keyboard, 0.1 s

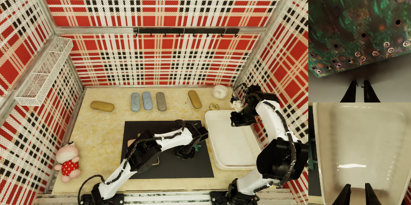R 431 720 452, -2 99 16, 99 0 11, 20. L 162 877 339, -5 100 -5, 92 3 -38, 13. Camera 895, 1 77 64, 100 -1 0

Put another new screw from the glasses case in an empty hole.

L> a1 r16 i1 z7
